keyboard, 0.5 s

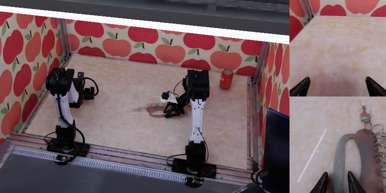R 116 1336 1359, -72 68 -14, -16 4 99, 35. L -338 1300 1514, 4 43 90, 100 3 -6, 93. Camera 1352, 0 67 75, 100 0 0

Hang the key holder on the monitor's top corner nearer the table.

R> f13 x1
